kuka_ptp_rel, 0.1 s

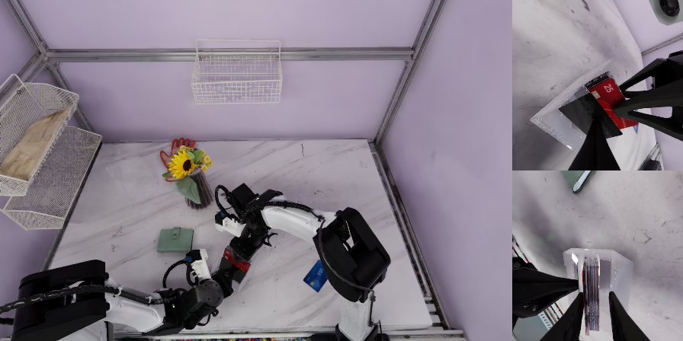R joints 40 105 72 -49 -20 -11, 235 -22 66, -14 35 -92, 77 -55 -33, 30. L joints -71 94 23 33 -34 -81, 191 8 45, 72 -45 -53, 10 -69 72, 0. Camera -115 -65 882, 63 -1 -78, -2 -100 0

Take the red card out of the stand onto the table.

R: PTP_REL {A1 -0.20, A2 -0.07, A3 0.47, A4 -0.61, A5 -0.05, A6 -0.20}
R: GRIP(29.9)
L: PTP_REL {A1 0.00, A2 0.06, A3 -0.01, A4 0.10, A5 0.00, A6 0.00}
